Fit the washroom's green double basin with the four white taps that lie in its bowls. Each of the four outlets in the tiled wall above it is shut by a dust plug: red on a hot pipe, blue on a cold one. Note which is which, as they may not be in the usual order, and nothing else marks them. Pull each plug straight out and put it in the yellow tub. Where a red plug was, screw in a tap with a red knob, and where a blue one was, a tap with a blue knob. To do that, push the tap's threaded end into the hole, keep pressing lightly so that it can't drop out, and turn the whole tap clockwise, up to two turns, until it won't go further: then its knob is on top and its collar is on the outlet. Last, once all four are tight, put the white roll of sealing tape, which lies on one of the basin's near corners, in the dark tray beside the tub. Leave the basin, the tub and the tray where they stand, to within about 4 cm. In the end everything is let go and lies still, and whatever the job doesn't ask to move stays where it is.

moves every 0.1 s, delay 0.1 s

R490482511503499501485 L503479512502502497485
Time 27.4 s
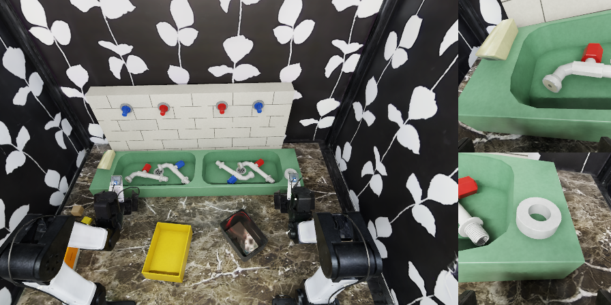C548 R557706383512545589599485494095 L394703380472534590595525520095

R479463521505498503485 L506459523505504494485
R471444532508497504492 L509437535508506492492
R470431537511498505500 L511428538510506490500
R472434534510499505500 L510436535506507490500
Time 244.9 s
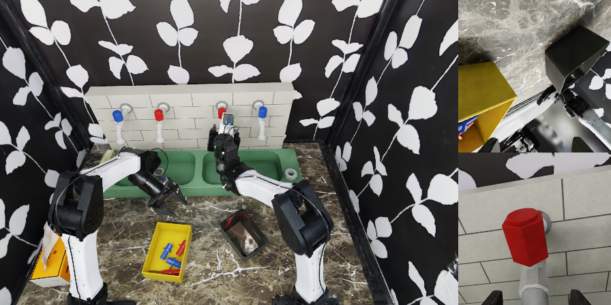C548 R490652416494502600598517505055 L459695354570565469571442540056

R503495486502502500500
R504496471502502501500
R505497457501503501500
R505488461503503502500
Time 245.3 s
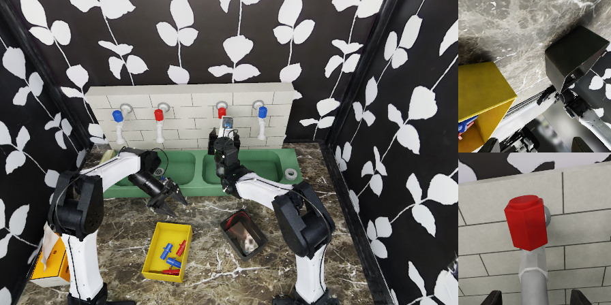C548 R490655412493504600599514506056 L459695354570565469571442540056

R509480464498503503500
R514484466492504503500
R523496468482504501500
R529509471476503499500
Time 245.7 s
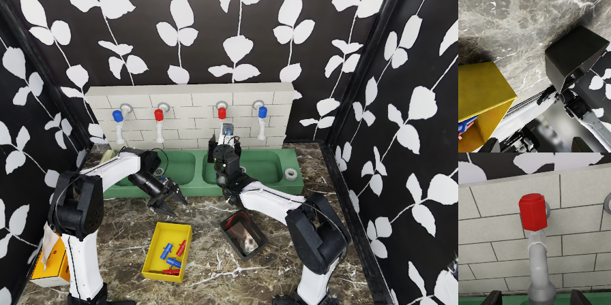C548 R491650402493507600599515506056 L459695354570565469571442540056

R538523479471503497517
R543528485469502497517
R535522489476502499509
R533520489478500500500
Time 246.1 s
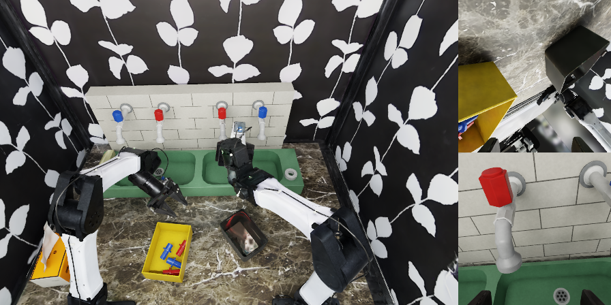C548 R502654397496530595599513500072 L459695354570565469571442540056

R534519489479499500500
R533514491481499500500
R538511494482500501500
R536511494482499501500
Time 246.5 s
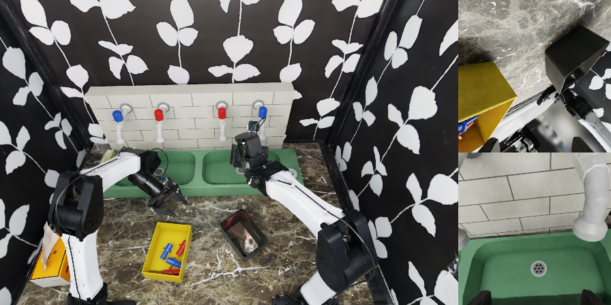C548 R513661396497550587599510497072 L459695354570565469571442540056

R537512494482498501500
R537516496481498500500
R536521497479497499500
R534526498478496498500
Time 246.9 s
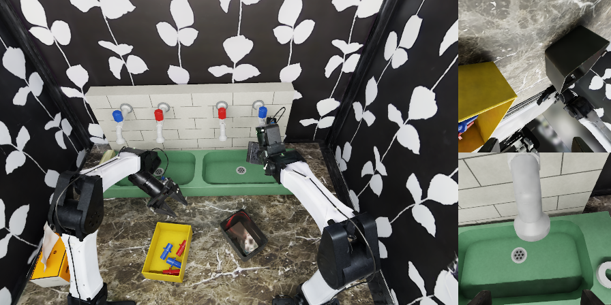C548 R527664397498563578599511494072 L459695354570565469571442540056

R535530498477496498500
R535530497477496498500
R533527497478496498500
R532527497477496498500
